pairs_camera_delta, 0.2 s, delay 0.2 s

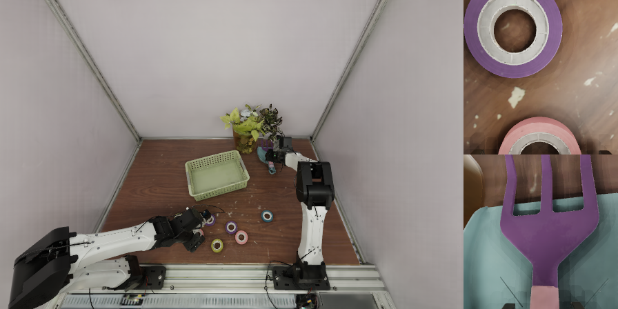R 225 8 994, -21 -2 98, 96 18 21, 34. L -151 346 725, 25 43 86, 69 55 -48, 71. Camera 794, -2 -65 -76

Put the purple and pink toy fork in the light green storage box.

R: position x=+0 y=+2 z=+1 rotation rx=-0.2 ry=+0.0 rz=+0.0 grip=-1 | L: position x=+0 y=+0 z=+0 rotation rx=-0.1 ry=+0.1 rz=+0.0
